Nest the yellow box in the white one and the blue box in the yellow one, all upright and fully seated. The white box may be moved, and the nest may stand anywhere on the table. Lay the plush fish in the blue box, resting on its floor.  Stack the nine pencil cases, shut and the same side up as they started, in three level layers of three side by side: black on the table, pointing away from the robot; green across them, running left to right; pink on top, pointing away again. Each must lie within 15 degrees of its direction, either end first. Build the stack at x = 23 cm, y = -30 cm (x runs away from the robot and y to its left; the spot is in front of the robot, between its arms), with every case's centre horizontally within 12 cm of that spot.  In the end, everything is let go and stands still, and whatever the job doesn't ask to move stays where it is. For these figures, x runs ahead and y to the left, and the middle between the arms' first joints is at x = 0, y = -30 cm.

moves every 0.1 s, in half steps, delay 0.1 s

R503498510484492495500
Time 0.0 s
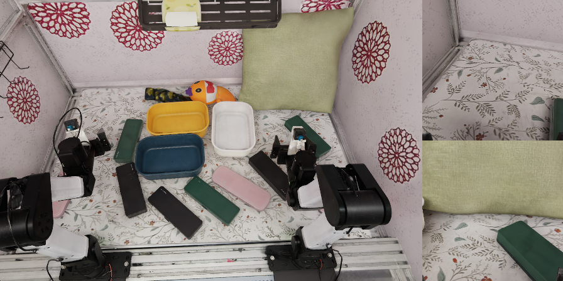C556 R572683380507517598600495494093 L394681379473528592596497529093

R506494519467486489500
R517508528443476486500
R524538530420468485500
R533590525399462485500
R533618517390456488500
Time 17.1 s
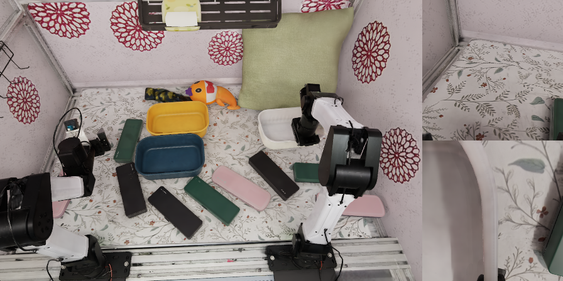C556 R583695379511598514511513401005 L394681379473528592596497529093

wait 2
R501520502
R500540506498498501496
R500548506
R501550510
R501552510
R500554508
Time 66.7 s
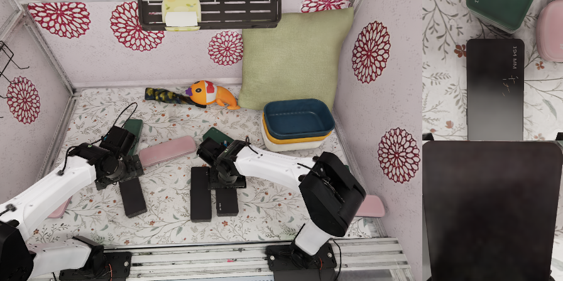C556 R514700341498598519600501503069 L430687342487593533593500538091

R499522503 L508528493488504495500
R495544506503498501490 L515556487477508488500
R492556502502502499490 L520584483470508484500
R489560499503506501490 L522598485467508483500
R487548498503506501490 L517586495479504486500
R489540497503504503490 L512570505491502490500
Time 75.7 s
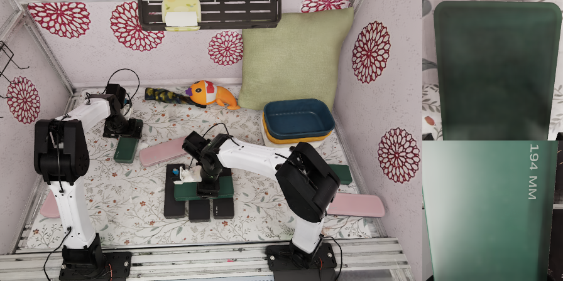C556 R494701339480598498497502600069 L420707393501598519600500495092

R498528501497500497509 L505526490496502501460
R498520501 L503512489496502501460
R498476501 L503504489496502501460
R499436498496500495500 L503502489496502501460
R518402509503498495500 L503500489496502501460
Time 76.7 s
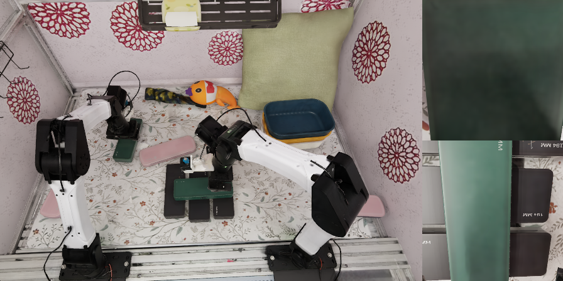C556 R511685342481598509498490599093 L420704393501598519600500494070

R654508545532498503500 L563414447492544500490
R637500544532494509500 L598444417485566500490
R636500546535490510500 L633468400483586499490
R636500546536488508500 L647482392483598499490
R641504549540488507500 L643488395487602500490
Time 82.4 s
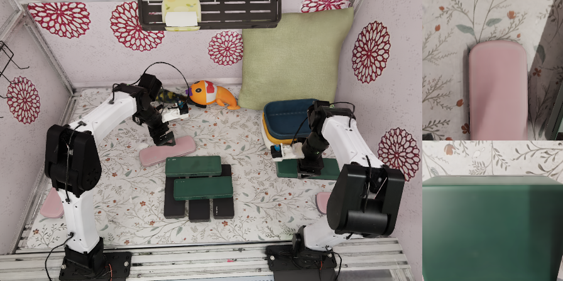C556 R566687347494600497507503600069 L464686383534593514534502406092

R362514438502512493490 L494512494496496499500
R363520448508514493490 L493512492496496499500
R355512463511514496490 L492510494
R346498474515516500490 L492510494
R341496472513514500490 L494508495
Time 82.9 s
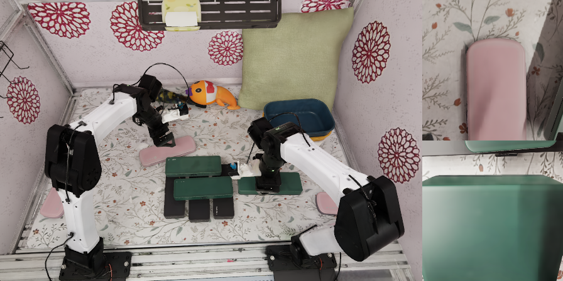C556 R534688335495600498503502600069 L463687383534593513534501406092

R337498469511514501490 L494508495
R341506461509512501490 L496502499
R344510456507510502490 L497498503
R351514458509508501490 L497496503
R356514461509506501490 L498496501
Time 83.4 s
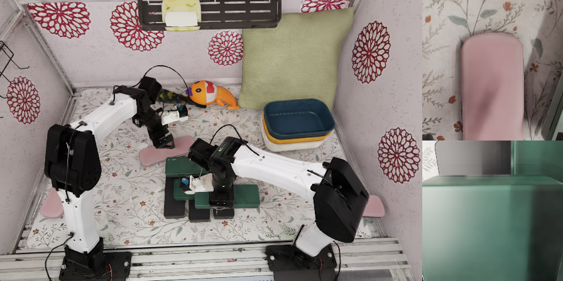C556 R501690324494600498501502600069 L462688382534593512536499407092

R388514463507504496490 L500494500
R416514465503504491490 L503492501
R446512475502498493490 L503492501
R465512482501494496490 L503492501
R487508491503494497490 L501492502
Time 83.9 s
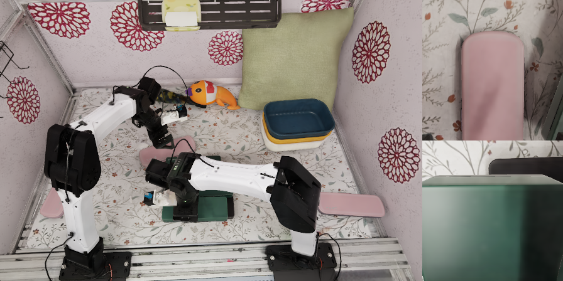C556 R482693316495600497500503600069 L462689382534593511536498407092

R494504495503496497490 L501494502
R497500497 L501494502
L501494502
L501494502
R499502498503496497490 L501494502
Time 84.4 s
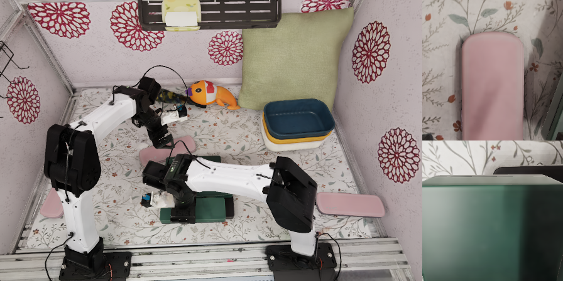C556 R481694316495600497499503600069 L462688382534593512536499407092

hold
hold
R501500504
R501500504
hold
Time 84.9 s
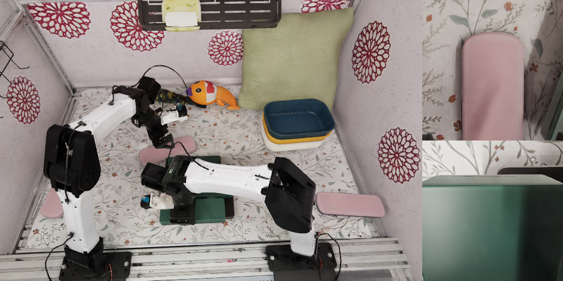C556 R481694316496600498498502600069 L462688382534593512536499407092

hold
hold
hold
hold
hold
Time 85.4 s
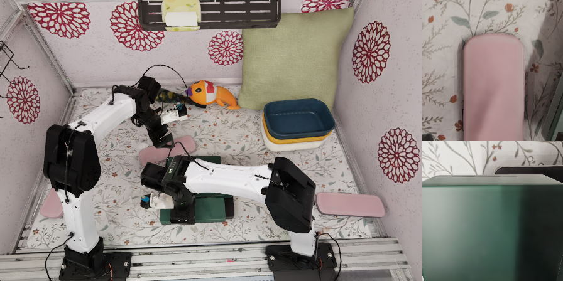C556 R481694316497600498498502600069 L463688382534593512536499407092

hold
R496524501 L478532484492504515500
R490546503500498500490 L459562469486506529500
R493558511501494502490 L449588476488506537500
R498562515499492503490 L444610480490504543500
R500550515 L458616486491502532500
R498538513501498504490 L475616493492500521500
R499526511501502502514 L487600491491500513500
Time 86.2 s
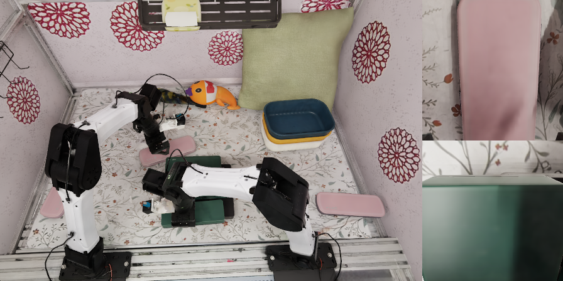C556 R480703316497600498494502600069 L456699380520597510535503407092

R502520508498506501509 L495582489492498507500
R506514506498506501508 L496570487491498505500
R506508505498506501500 L496564487491498505500
R509464503499506498500 L497554484489498505460
R513422502499506498500 L497546482489498505460
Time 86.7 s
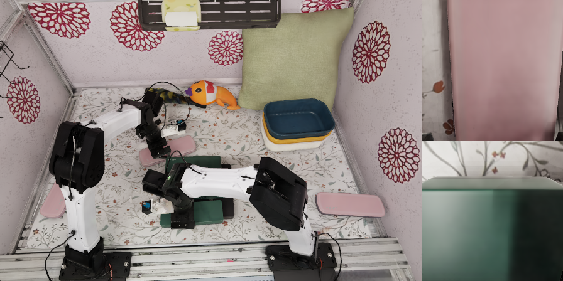C556 R480704316497600498494502600078 L456705381520597511536504407074

R530388508499524496500 L496540480489498504460
R546370515501540497500 L496538480489498504460
R603410514501570489515 L496536480489498504460
R646456513500592481515 L498534480489498504474
R674492509499608477509 L497498476487498504492
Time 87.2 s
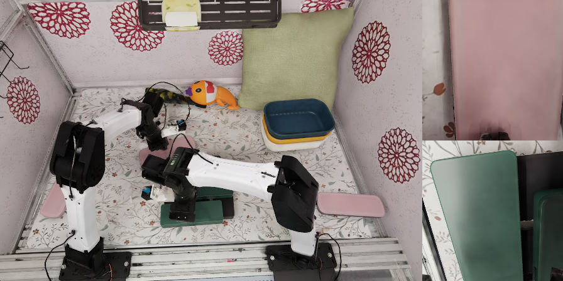C556 R488687318498600499518502598092 L456705381520597512536504407000

R676506508499614477500 L496462474487500504500
R664502510505614482500 L495414470485500505500
R656496510510614484500 L494378466485500505500
R655496509512612486500 L500368454488482508500
R657500506512610484500 L508378439486462510500
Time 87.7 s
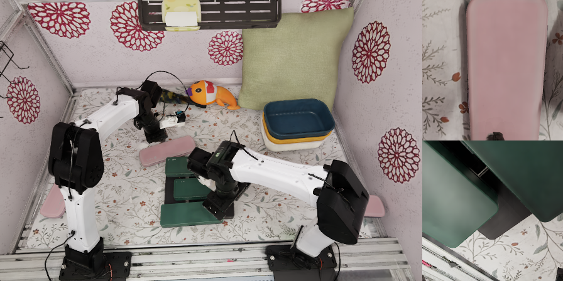C556 R521688320510599496576495565093 L456687382520597512537504407000

R658502504513610481500 L530438415485432511500
R657502502514608479500 L555490401486410509500
R657502500516606478500 L568528387488396508500
R657502500516602478500 L568540389492388507500
R654502503521602479500 L567538400499384504500
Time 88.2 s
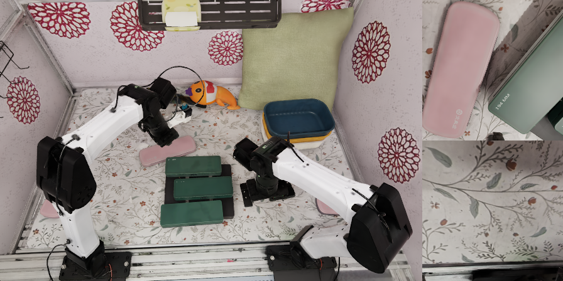C556 R551688322516599495599484501093 L469678361513599512573499431000

R650504506523598478500 L565538407505382503500
R650508512527598479500 L552542402504384507500
R651512520531596478500 L540548398504390511500
R653508526533596477500 L538534421507404508500
R652504532535594477500 L541516443510418505500
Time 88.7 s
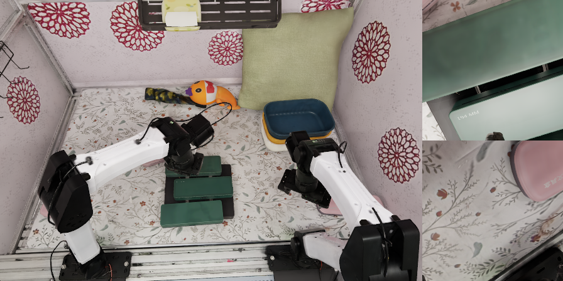C556 R580689324522597495575480436093 L486684339504599516598498482000

R659492535538594476500 L527510466511440507500
R662484538542596472500 L514514479509456510500
R662480538544594472500 L495526489504474513500
R659480535545594469500 L484532495501490516500
R639486524540582473500 L481532500499496517500
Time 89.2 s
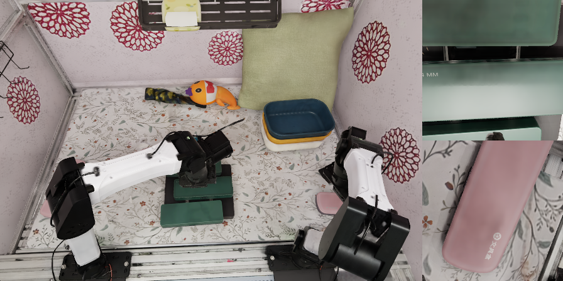C556 R609688328531595496519490402093 L493681334505598520600494506000

R620488517535572477500 L481534500499500517500
R578494509522548485500 L480534498498500515500
R546502500513530494500 L482534497498502515500
R524502497507516496500 L482534497498502515500
R516498497505510496500 L484534495498502515500
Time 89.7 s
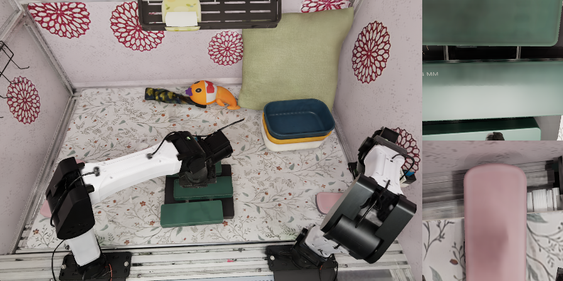C556 R621690328534594495490498400093 L493681334505598520600494506000

R513494500506508494500 L484534495498502515500
R513494502506508494500 L485530498498502515500
R513494502506506494500 L488522502501502510500
R513494502506506494500 L492510500502502508500
R511494501505506496500 L496500499
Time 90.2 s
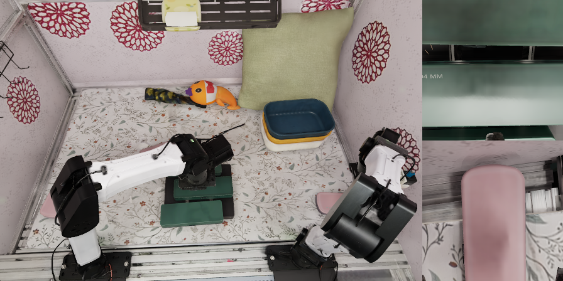C556 R622690328534594496489499401093 L491686333499598518600500506000

R506496500503504497500 L501496502
R504496499 L500496500
L500496500
hold
L502496499
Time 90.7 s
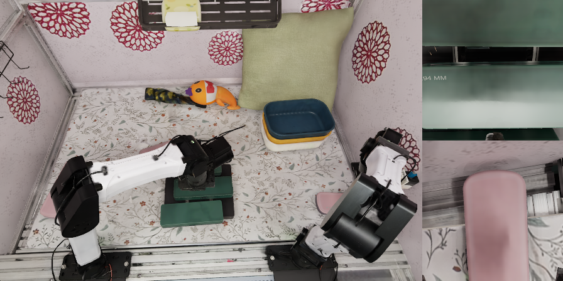C556 R623689328535593496487501401093 L491686334498598519600501505000

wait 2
L502496499
L502496499
L502496499
R480530502502492514500 L477486507501504497540
R461558504505484530500 L452476513505510496540
R451582505505482538500 L403478511505514494540
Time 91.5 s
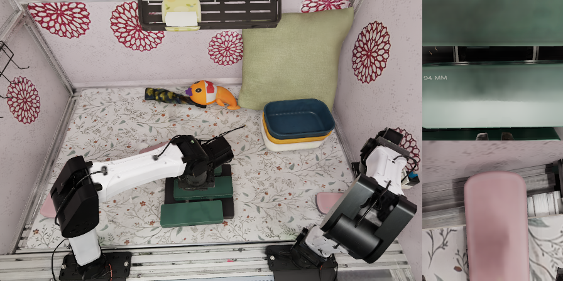C556 R622691328533594498488502401093 L489686333498598519600501502038

R450594507505482538500 L368480514505516490540
R465582509504488526500 L345490514508518491540
R481568506502494514500 L344498517508520491529
R491550505502498506500 L347506518508524493512
R495544504 L347510520510526493505
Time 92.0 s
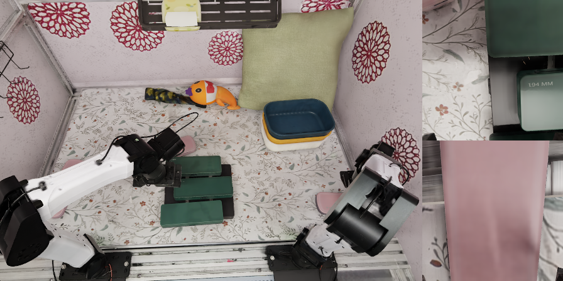C556 R617704327521598500492502400093 L456683336500597523600500499092

R494544500 L349510519513530494500
R493542498499500504500 L352510521515532493500
R491542499 L353514525515534495500
R491540499 L356522528517536495500
R491530499497500505460 L351508540520536498500
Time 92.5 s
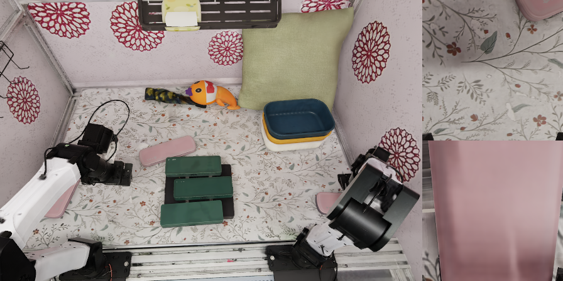C556 R618709328521598500492502400093 L419686339501596527600500496092

R491520497497500505460 L345490554527536500500
R491512499497500505460 L346484556527534500500
R491512499497500505460 L345482554528532502500
R491512499497500505460 L370488540523528501500
R491512499 L393494527518524499500
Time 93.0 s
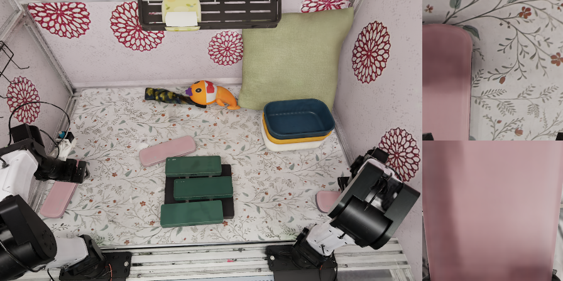C556 R618710328521598500492502400076 L383687343503595532600500490092

R488470495495500506490 L431494519513518496500
R485426492494500508490 L454494514511512495500
R466404498497486509490 L480496510509506495500
R444402503499474511490 L495500506507502496500
R379448487491448519490 L502500506506500494500
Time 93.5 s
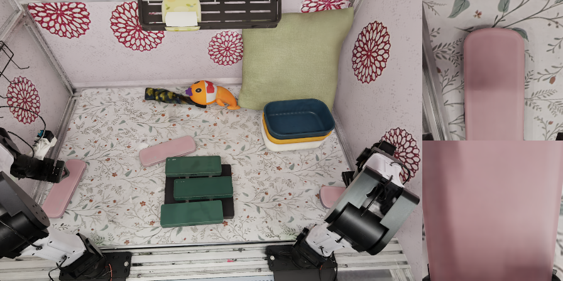C556 R617697329523597503494505400076 L373687345504594533599501485092

R326492472481428527490 L502502506506498494500
R302508469481424527490 L504502505507498496500
R302506469482430522490 L502502506507498496500
R315488492493432517490 L502502506507498496500
R321478511502432512490 L501502504507496496500
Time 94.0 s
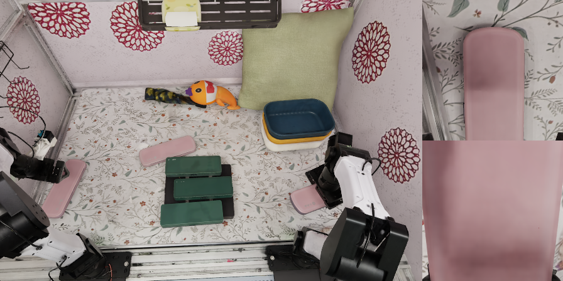C556 R583693330512599507545501411076 L373687344504594533599501485092

R326482512500430508490 L501502504507496496500
R328484513499428504490 L503504503505498496500
R325480525506426500490 L504500505505498496500
R322478534514422498490 L502498506
R324476533518416497490 L501498504
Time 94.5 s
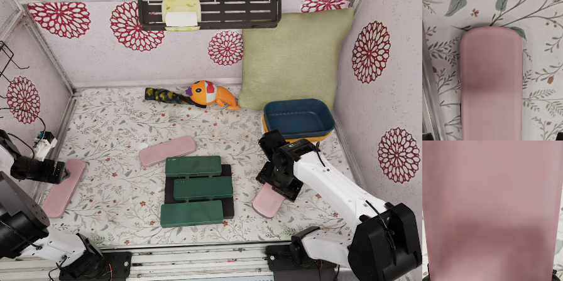C556 R547691333505599513587502450076 L373688345505594535599500486092

R325476531518410497490
R350480523513420496490
R371482517511430495490
R417492503505454494490
R448500489498472494490
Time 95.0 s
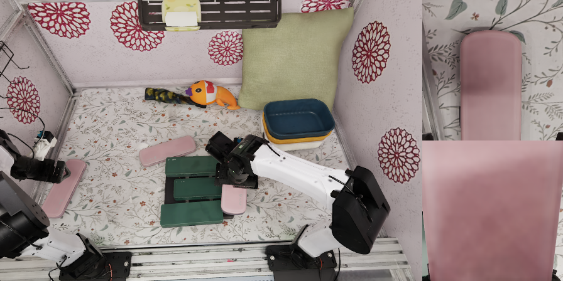C556 R517687338497598521600503496076 L373688345506593536599499486092

R479504488496486495490
R491504490496492495490
R496500493497494497490
R494500495497494497490
R494500495497494497490
R494500495497494497490
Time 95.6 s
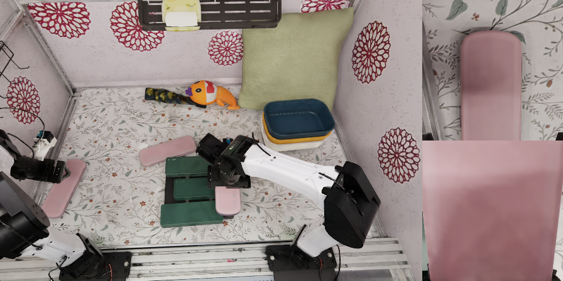C556 R515688337498598520600502500076 L373688345506593536599499486092

R496500495497494499490
R498500494
R499500496
hold
hold
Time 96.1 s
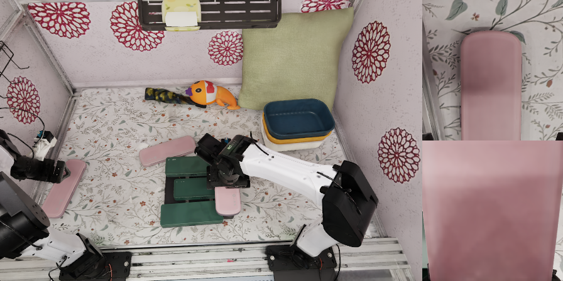C556 R514688336498598520600501503076 L373688345506593536599499486092

hold
hold
R494522502 L493520490482496503500
R489544505 L485540479466492506500
R493558504 L485574478463492507500
R499564503 L488600481465496509500
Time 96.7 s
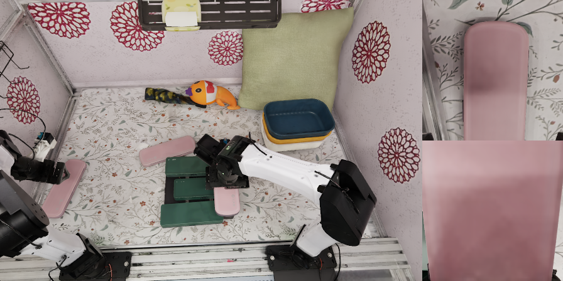C556 R514691337498598519600501503076 L372692343503596527599500489092

R502554499 L495588491479500506500
R501542502 L499570498490504503500
R501530502503502501514 L497546509
R502524499500502500510 L495536512
R507518496499502498509 L499536509500504500500
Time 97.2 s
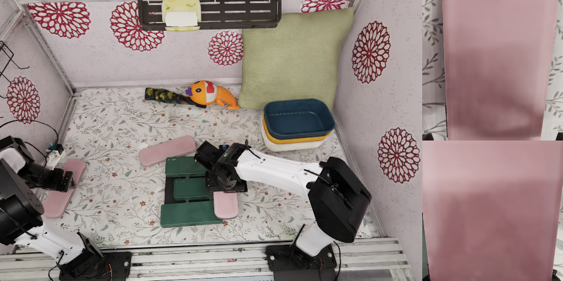C556 R513697337498598519600502503087 L372704341501598520599501490092

R507514496 L502538506
R510474493 L504538505
R514438491497502497500 L503538503497506499500
R515412508501494497500 L503526503497506499460
R518402524504488499500 L503516503497506499460
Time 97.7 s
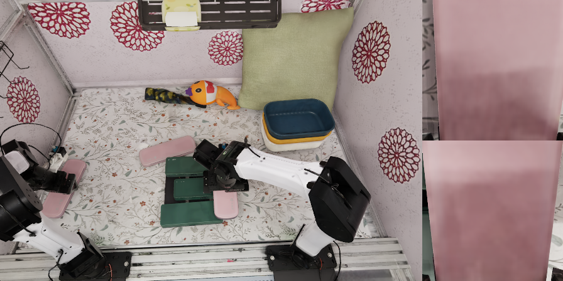C556 R512691337498598519600501504086 L372708341502598520599501490076

R508434581514472504508 L504508505497506499460
R500468634522462510508 L502508506497504499460
R504494668528456510505 L502508506497504499460
R500504684532450509500 L502506506
R502498688538450507500 L503464503497504497490
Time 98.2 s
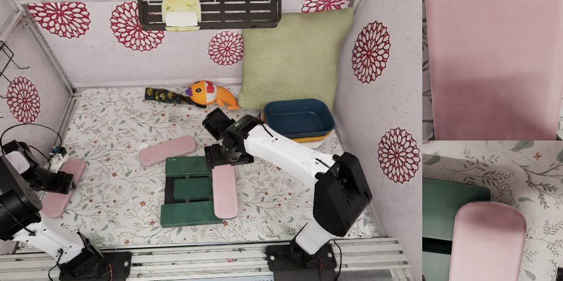C556 R515683360490596528598504521093 L371708341501598520599501489076

R501488692542450506500 L506420500494504495490
R501484692544450505500 L519398500496500499490
R505486691543452503500 L534394496495494504490
R507488691542454502500 L595440477489488499490
R510488687542456502500 L641482463484482495490
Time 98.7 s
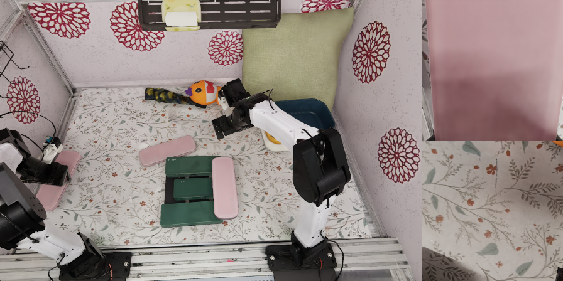C556 R519684396480588543589498545093 L375693343499598521599503490076

R509490679542458500500 L670504460486478494490
R511490670542460500500 L669504465487474498490
R510490648535466500500 L657494479492470502490
R508492627532472501500 L650488489497468505490
R507496590521480500500 L651488501501466504490
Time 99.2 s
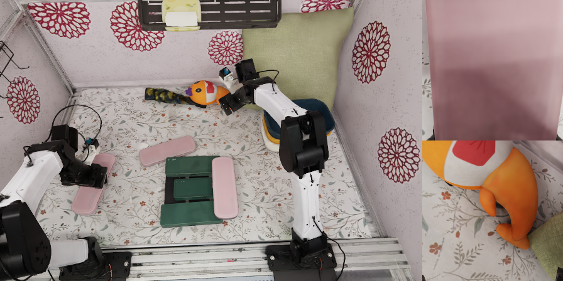C556 R522684428472579555579486560093 L413692338502598517600500492076

R506502561515486502500 L655486513506466505490
R506506532507494502500 L657482514506466505490
R505508515503500503500 L658478516508466504490
R505508511 L659476514508468504490
R507508510501504504500 L659478505506470505490
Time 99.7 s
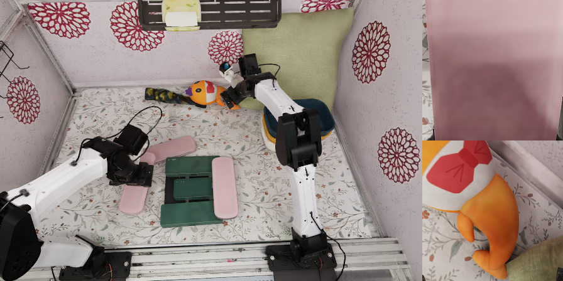C556 R522684434470577557575483563093 L450689338502598518600499497076

R507508508 L654480503504472507490
R507510508 L649482500504474507490
R507510508501504502500 L625486499503478510490
R507510508499506503500 L604490499503482510490
R509510508499506503500 L573496498500490508490
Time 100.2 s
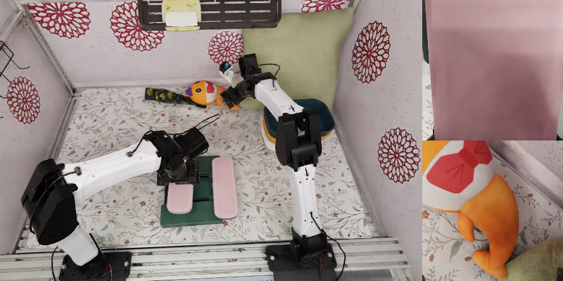C556 R522684434470577557575483563093 L483685337502598519600497504076

R509510508499506503500 L550502499500498506490
R507508508 L521506500500500506490
R507506508 L506506500500500508490
R507502508 L502506499500500508490
R506496506 L502506499500502508490
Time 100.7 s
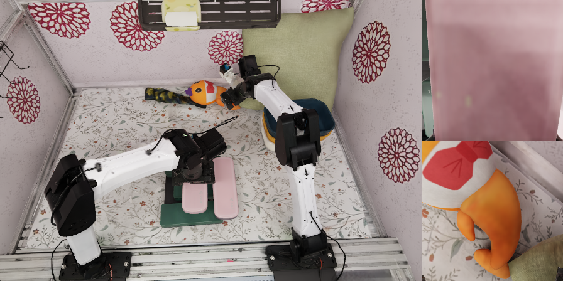C556 R523686434471578556577484562093 L489685337502598519600497506076

R502492508 L502506499500502508490
R500492506 L502504499500502508490
R497492503 L502504499502502506490
hold
L497500503
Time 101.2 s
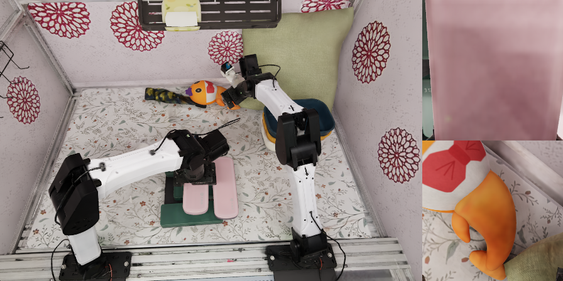C556 R523685435471577557577484561093 L490686337500598518600499504076

L497500503
hold
hold
hold
hold
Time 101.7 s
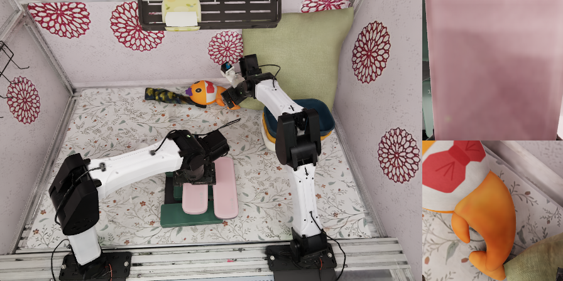C556 R523685435471577557577484561093 L489686337499598519600500505076

L504524505
L509546508
L514560506500496500490
L517564501500494500490
L515550500501494497490
L513538500
L504524501501500497514
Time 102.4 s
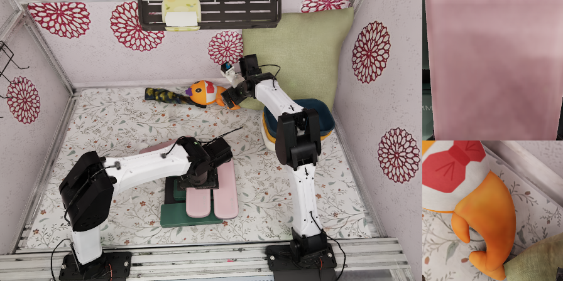C556 R523685435471577557577484561093 L491695337498598518600501507076

L501518502501502497508
L497514499500502500507
L497508499
L495468497498504501500
L492430494
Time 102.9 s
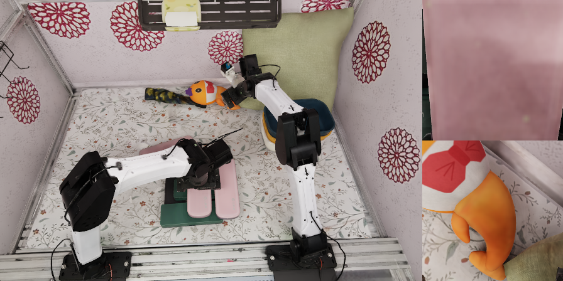C556 R523685435471577557577484561093 L492696338498598519600500507084

L488404502494518500500
L483396505491532497500
L466430532494562494509
L453468558498584488509
L439502580502602487506
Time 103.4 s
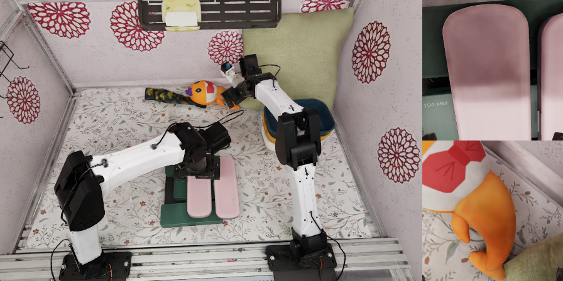C556 R523685435471577557577484561093 L488682344504598518599498488092

L440520592508614485500
L448512602514614483500
L454498608519610480500
L461494610526616477500
L470496612530622476500
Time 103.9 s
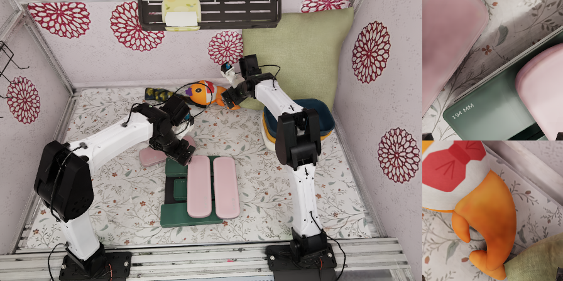C556 R523685435471577557577484561093 L470685364517597515578496438092

L472502586525610478500
L474502558517592480500
L483504534512562486500
L489504526509538489500
L500500513505524490500
